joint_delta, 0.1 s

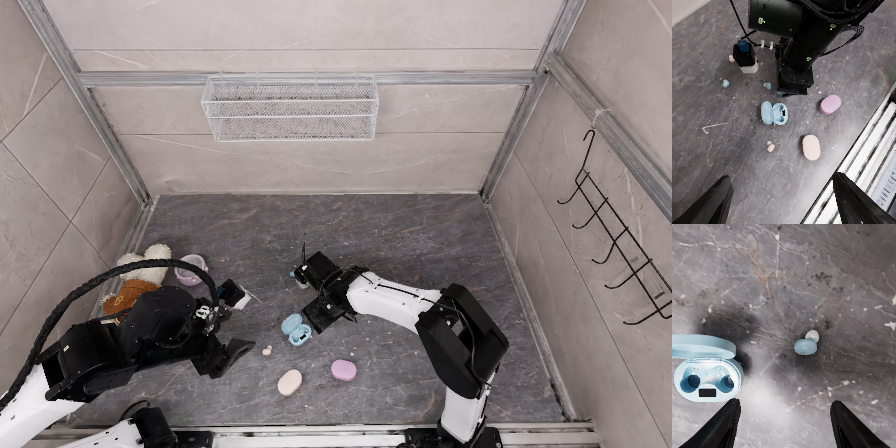R joints 45 103 67 -34 1 1, 286 -28 58, 25 23 -94, 68 -74 1, 66. L joints -50 47 59 -59 -1 -1, 152 125 258, 45 -53 -72, -76 -65 0, 75. Camera -122 -53 891, 64 -1 -77, -1 -100 0

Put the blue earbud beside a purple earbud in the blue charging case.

R474482362805484479494 L500500500501500500501
